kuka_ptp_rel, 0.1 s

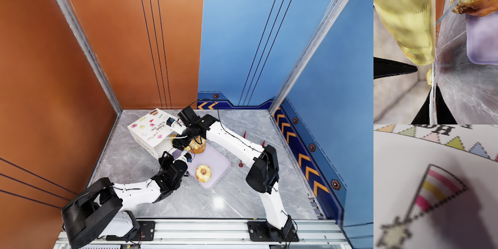R joints 45 127 122 -53 -10 -14, 370 105 166, 25 48 -84, 88 -48 -1, 84. L joints -48 83 28 23 -62 54, 312 173 127, 92 29 -26, -21 -18 -96, 2. Camera -54 60 793, 64 1 -76, 1 -100 0

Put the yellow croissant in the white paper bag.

R: PTP_REL {A1 -0.01, A2 0.04, A3 0.06, A4 -0.08, A5 -0.06, A6 0.06}
R: GRIP(84.8)
L: GRIP(0.0)
